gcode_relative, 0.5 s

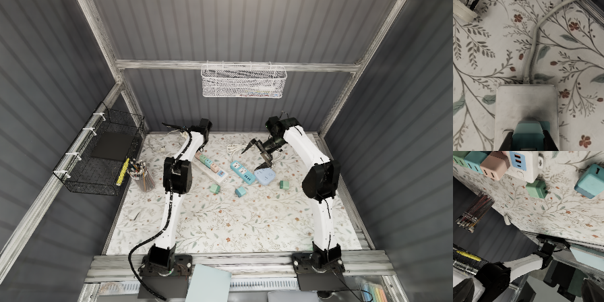R 381 -45 210, -23 75 -62, -64 -60 -49, 94. L 563 254 81, 37 43 -82, 74 -67 -1, 25. Camera -112 80 887, 63 -2 -78, -2 -100 1

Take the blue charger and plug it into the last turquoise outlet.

T1 G91 G1 X0.0 Y0.0 Z0.0 A0.0 B0.0 C0.0 S94.6
T2 G91 G1 X-2.6 Y-0.4 Z-10.5 A0.2 B0.5 C0.1 S0.0
